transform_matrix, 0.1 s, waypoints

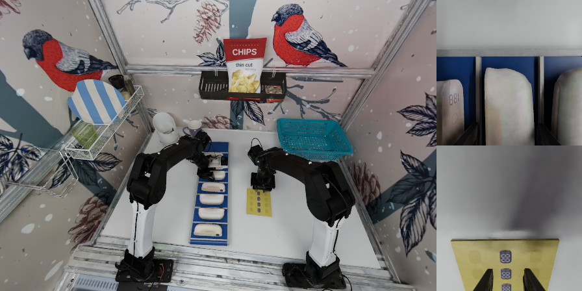R 320 -153 38, -1 0 -100, -12 -99 0, 26. L 392 72 56, -2 -42 -91, -100 2 1, 52. Camera -102 9 802, 68 4 -73, 3 -100 -3
right matrix: 0.993 -0.117 -0.012 0.320 -0.117 -0.993 -0.001 -0.153 -0.012 0.002 -1.000 0.038; gripper: 0.026
left matrix: -0.016 -1.000 -0.017 0.392 -0.908 0.022 -0.418 0.072 0.418 0.009 -0.908 0.056; gripper: 0.052

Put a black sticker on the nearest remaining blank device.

right matrix: 0.993 -0.117 -0.012 0.319 -0.117 -0.993 0.000 -0.153 -0.012 0.002 -1.000 0.037
left matrix: -0.025 -0.999 -0.025 0.389 -0.907 0.033 -0.420 0.073 0.421 0.012 -0.907 0.087
